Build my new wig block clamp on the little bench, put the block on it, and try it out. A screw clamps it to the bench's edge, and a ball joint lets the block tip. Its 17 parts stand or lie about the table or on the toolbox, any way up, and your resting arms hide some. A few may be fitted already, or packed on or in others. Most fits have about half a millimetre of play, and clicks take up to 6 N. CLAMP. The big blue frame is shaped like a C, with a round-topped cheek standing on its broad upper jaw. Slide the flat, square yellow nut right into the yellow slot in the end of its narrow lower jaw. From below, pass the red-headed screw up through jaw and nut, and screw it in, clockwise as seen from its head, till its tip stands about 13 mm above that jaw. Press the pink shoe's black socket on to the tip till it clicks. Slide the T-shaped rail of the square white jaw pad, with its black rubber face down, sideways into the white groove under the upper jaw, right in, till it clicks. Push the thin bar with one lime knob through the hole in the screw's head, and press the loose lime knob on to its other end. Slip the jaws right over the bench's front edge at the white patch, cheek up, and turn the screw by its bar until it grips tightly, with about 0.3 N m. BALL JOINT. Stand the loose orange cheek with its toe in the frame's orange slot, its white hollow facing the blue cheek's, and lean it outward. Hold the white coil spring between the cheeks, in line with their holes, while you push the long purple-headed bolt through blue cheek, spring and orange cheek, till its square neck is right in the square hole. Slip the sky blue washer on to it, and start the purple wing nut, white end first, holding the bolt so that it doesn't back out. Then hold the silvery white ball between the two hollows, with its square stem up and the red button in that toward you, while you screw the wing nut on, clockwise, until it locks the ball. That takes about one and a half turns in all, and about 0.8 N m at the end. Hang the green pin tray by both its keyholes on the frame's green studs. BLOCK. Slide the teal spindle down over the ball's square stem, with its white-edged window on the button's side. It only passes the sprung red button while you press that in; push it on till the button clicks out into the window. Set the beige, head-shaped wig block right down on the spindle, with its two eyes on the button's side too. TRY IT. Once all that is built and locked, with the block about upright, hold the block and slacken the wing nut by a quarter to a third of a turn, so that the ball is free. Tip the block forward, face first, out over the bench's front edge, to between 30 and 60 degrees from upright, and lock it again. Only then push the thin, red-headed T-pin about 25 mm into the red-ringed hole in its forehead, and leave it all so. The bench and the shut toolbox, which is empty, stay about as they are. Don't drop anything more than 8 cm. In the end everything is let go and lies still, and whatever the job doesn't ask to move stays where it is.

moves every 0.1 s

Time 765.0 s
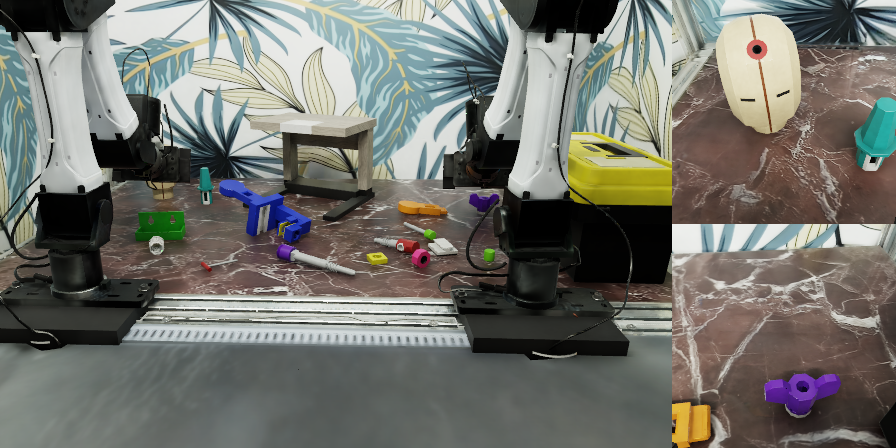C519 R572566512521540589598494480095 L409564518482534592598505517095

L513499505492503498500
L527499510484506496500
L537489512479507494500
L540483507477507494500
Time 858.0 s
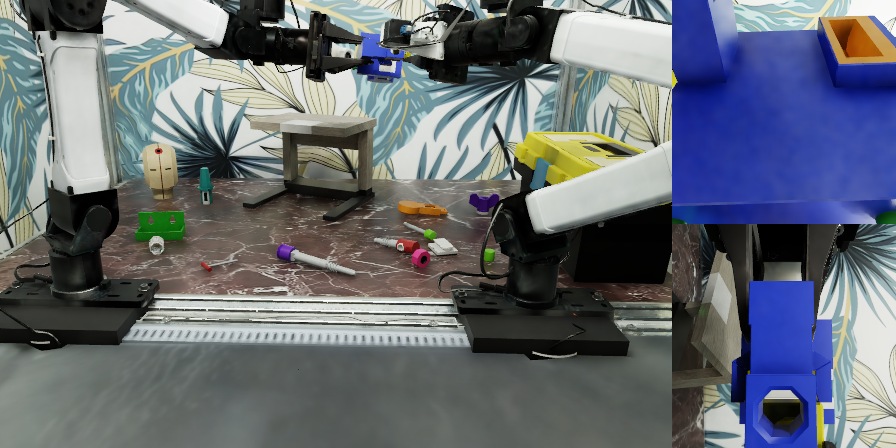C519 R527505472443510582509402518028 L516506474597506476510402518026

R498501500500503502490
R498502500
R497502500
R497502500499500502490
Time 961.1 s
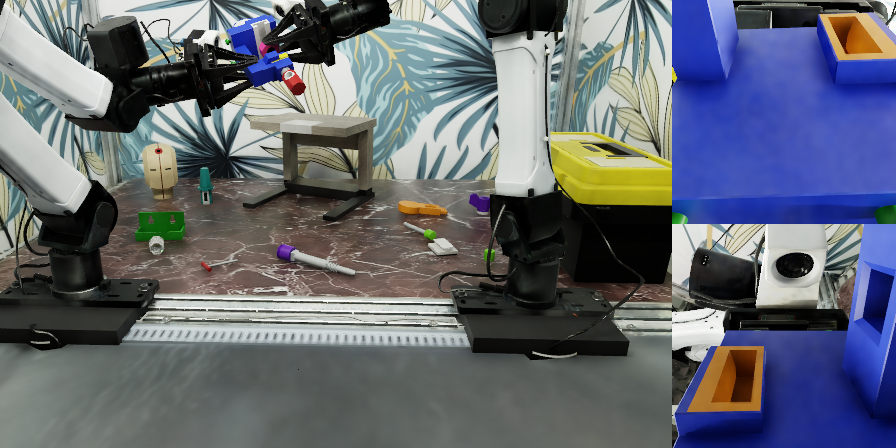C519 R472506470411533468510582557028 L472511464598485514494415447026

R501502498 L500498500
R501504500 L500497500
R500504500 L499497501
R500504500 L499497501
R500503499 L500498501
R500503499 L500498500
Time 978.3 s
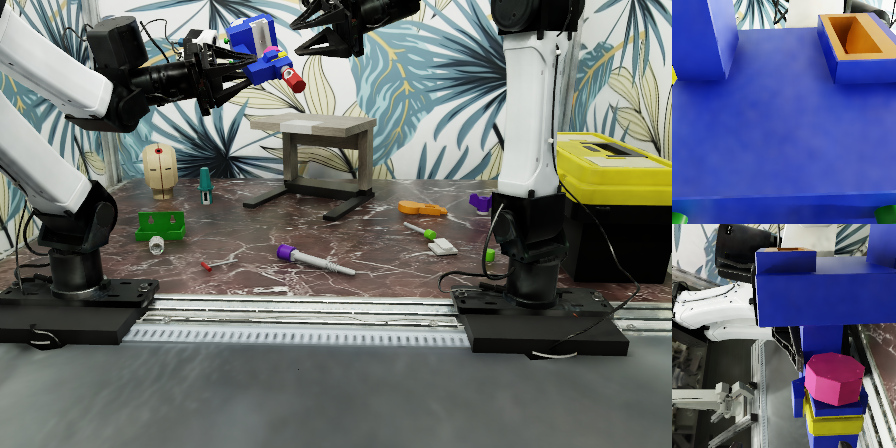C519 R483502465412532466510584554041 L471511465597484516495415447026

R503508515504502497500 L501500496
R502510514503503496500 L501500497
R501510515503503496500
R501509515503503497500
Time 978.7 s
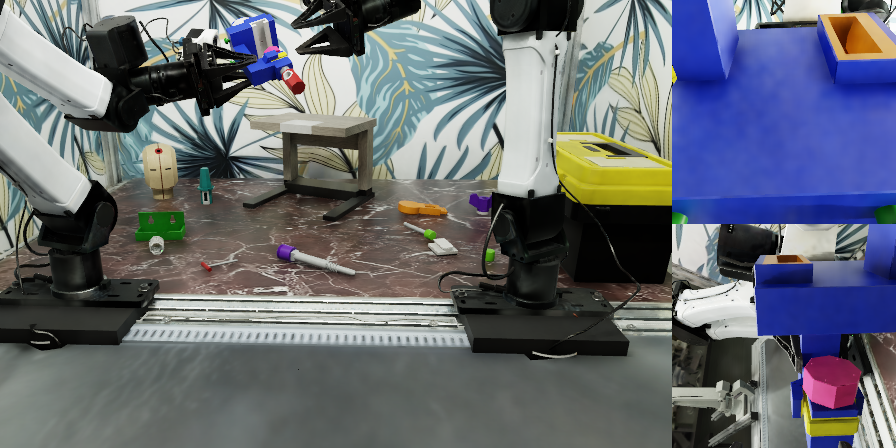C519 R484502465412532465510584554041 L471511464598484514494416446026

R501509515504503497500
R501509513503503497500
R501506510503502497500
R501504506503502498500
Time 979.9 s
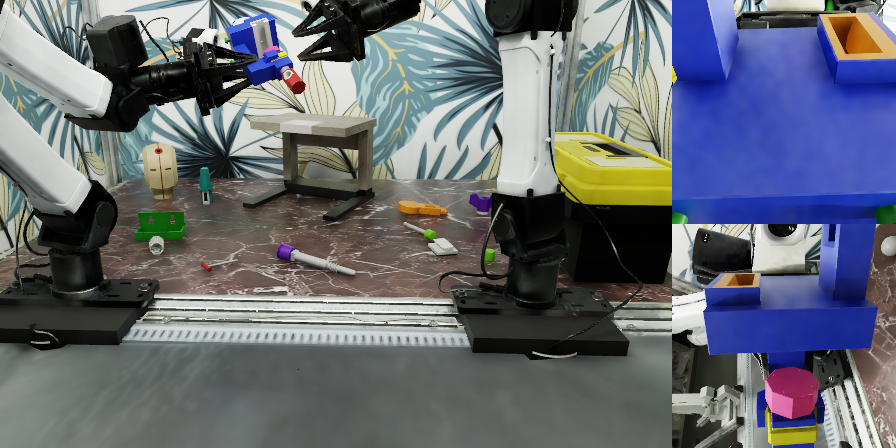C519 R484505470412536469513582556041 L471511464598484514494416446026

R501498498
R501498498
R501498498
R501498498 L493504488496499501490
R501497498 L485509476493498502490
R501497498 L485510476493498502490
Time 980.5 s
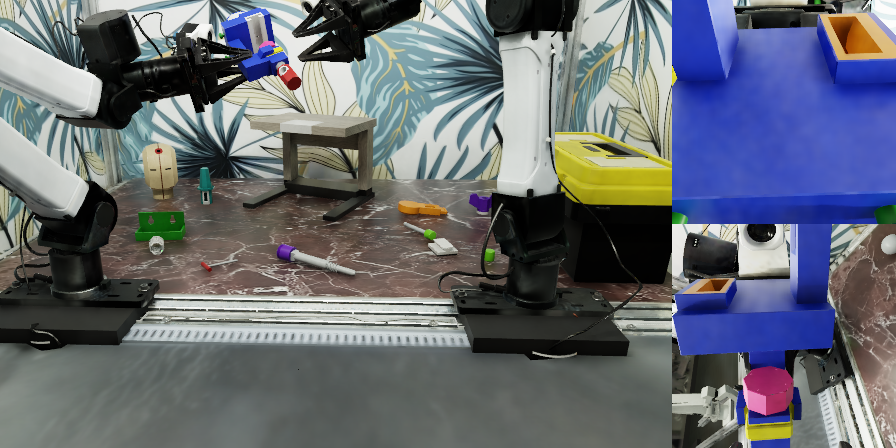C519 R484505469412536469514582556041 L469508458598483514494417444026

R500498499 L487515498490492504490
L491521523484485506490
L492524541482480508490
L491514546488477509490
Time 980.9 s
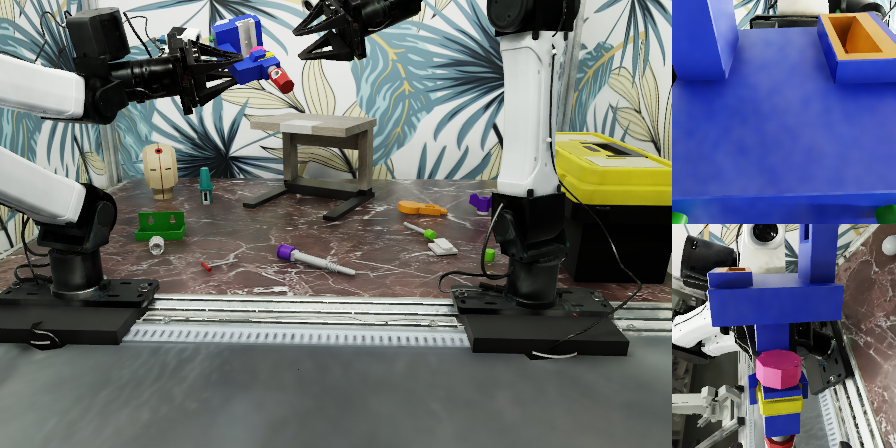C519 R484504469412536469513582556041 L467511460596488524502413451026

L489510546492477511490
L488511545494477513490
L486518542493478516490
L484522538492479518490
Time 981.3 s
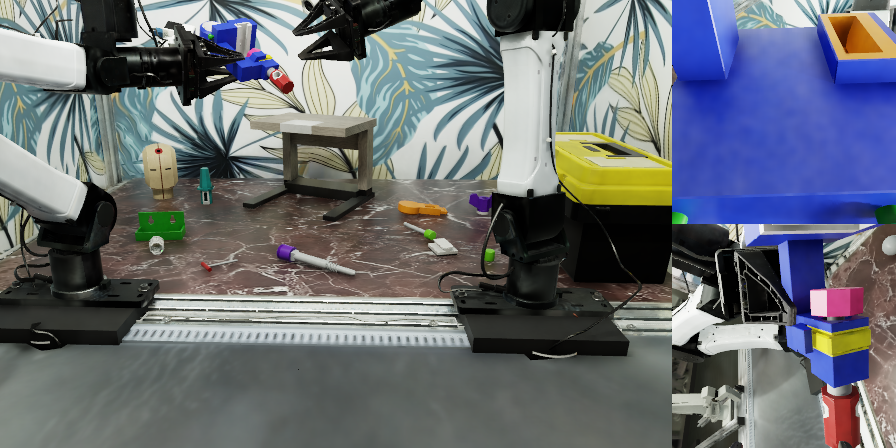C519 R484504469412536469513582556041 L463512474588503547524412460026

L482524533493481519490
L480525529493482520490
L479524524494484521490
L478523520494486522490
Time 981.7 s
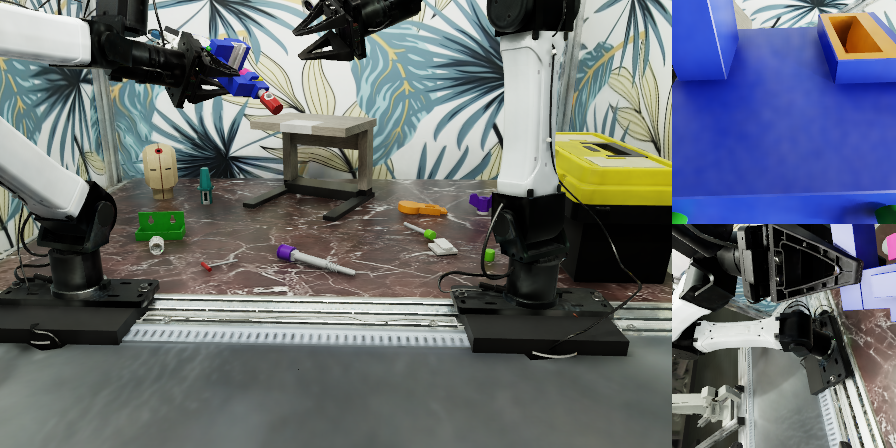C519 R484504469412536469513582556041 L458519484575525561548416475026

L477522516494489523490
L476522512494490523490
L475522508493492523490
L475522505493493524490
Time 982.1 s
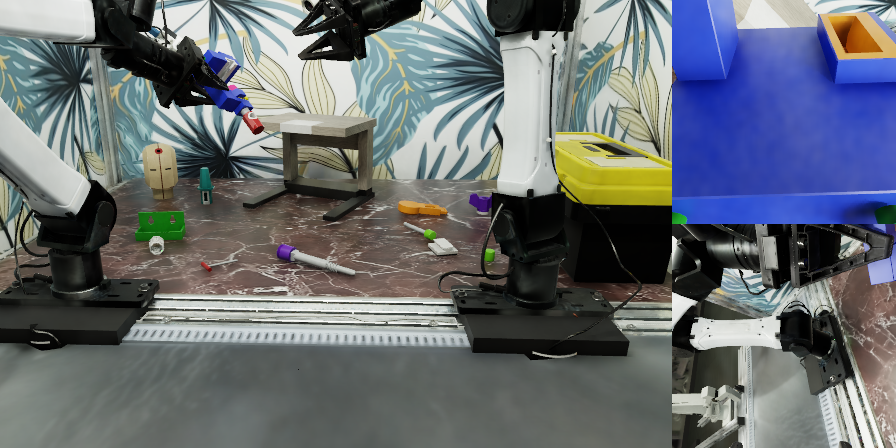C519 R484504469412536469513582556041 L452524488562543566567427485026

L474521502492494524490
L473520499492495524490
L473519496491497524490
L472518493490498524490
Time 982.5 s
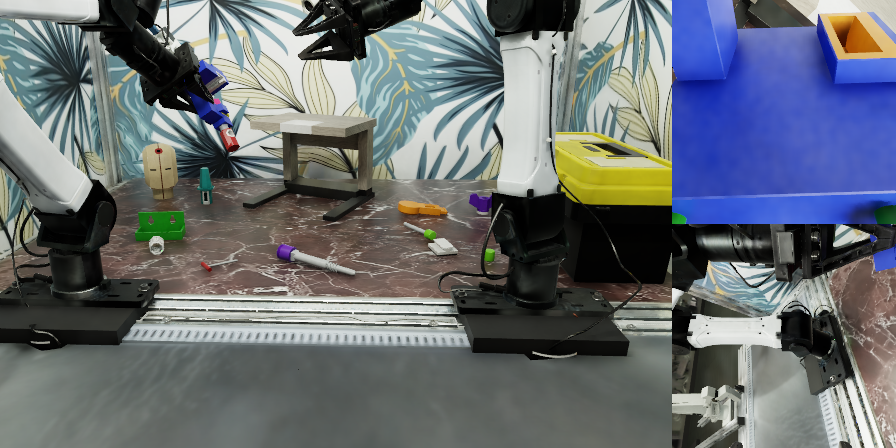C519 R484504469412536469513582556041 L444529488545562565583445495026

L471517491489499524490
L470517488488499524490
L470516485488500524490
L469516483487501524490
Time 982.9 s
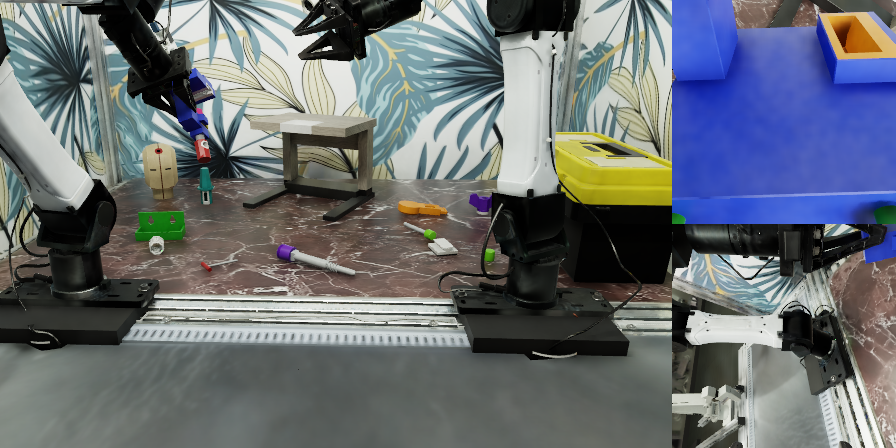C519 R484504469412536469513582556041 L435532486525577558595469499026

L468514481486502523490
L468513479485502523490
L469510479485503523490
L470508479486503522490
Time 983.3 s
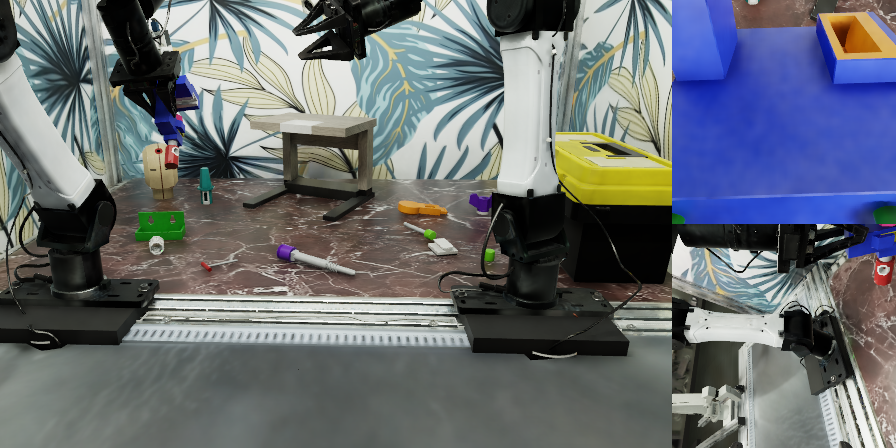C519 R484504469412536469513582556041 L427533482509586550600491498026

R508513501504504494518 L479508483488502515490
R517527501507509488518 L486508487491501509490
R517527501507509488509 L492509489493500505490
R523528500510511486500 L494509492494499502490
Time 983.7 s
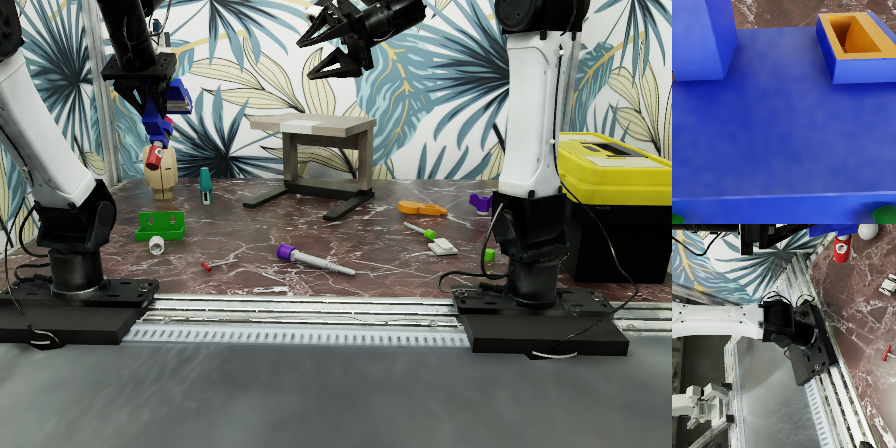C519 R487511468414543473522580556058 L424533480502589545600500494026

R526528502513513485500 L495508493495498501490
R525529501511512486500 L496507494495498501490
R527531502511513485500 L496507494495497501490
R529534505512514484500 L496507495496497501490
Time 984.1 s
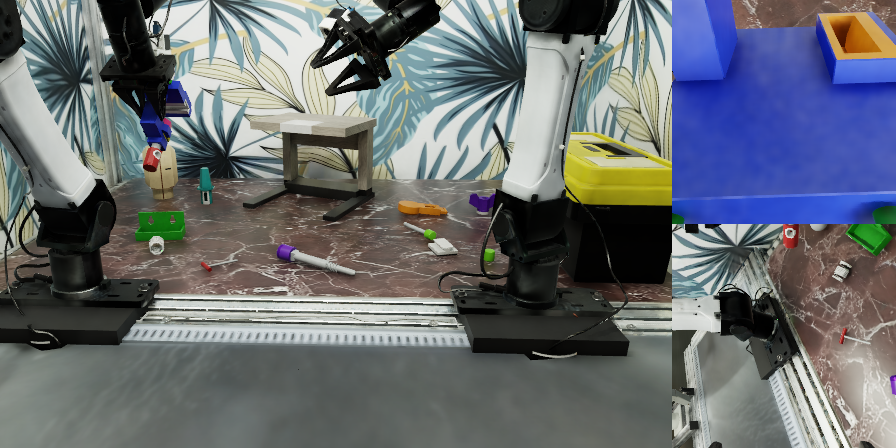C519 R494519466418555485537572559058 L423534479501590543600501494026

R527532505510513486500 L497505496497498500490
R529532505511514486500 L498503497
R531533506512514485500 L499503498
R529531505511513486500 L501502499
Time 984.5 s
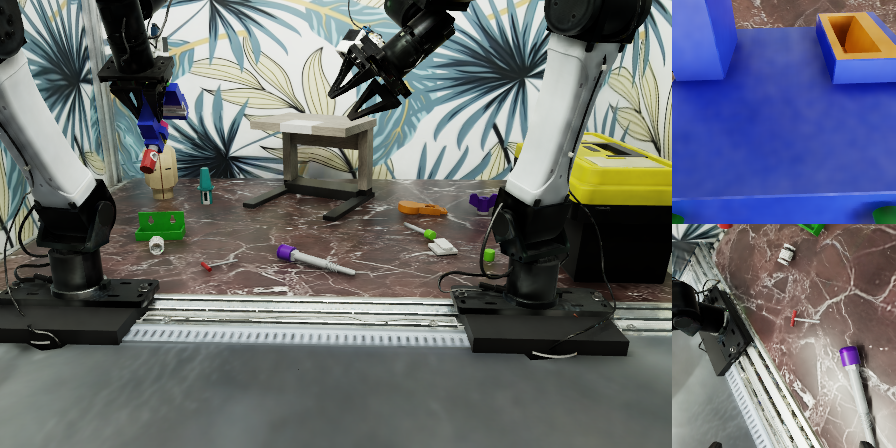C519 R501528465424565495550563559058 L422534478500591542600502496026

R531531506511514486500 L501502499
R532533507511515486500 L501502499
R532532506510514486500 L501502499
R533532506511515486500 L501502499
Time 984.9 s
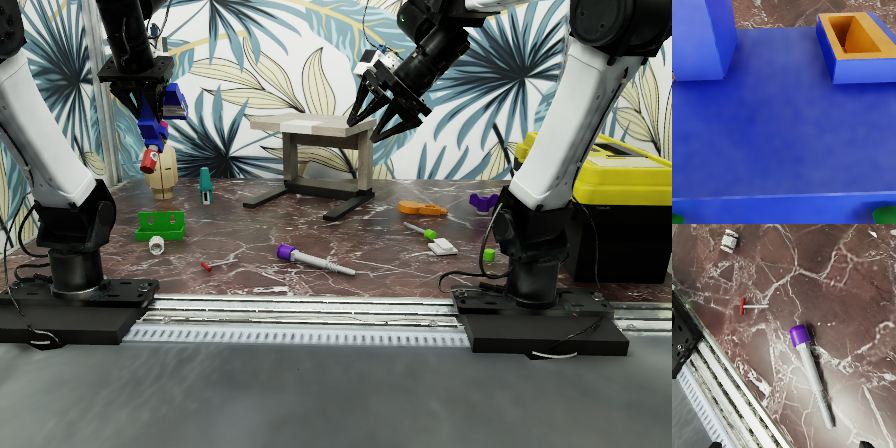C519 R509537464433574507563553557058 L422534478500591542600501496026

R535532507512515486500 L501502499
R534532507511515487500 L501502499
R535531507511516487500
R536532508511516486500
